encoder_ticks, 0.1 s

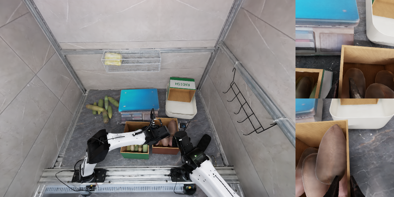R joints 29 30 24 -39 21 26, 207 -260 134, 75 1 -67, -6 -100 -8, 19. L joints -69 120 92 -36 -43 -61, 280 -108 123, 75 -6 -66, 0 -100 8, 18. Camera -109 -72 913, 63 1 -78, -1 -100 -2
2377,2388,2316,1603,2289,2339,19,1263,3409,3089,1639,1560,1358,18

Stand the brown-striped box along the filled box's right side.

2379,2398,2308,1538,2277,2334,18,1256,3421,3085,1611,1576,1377,18
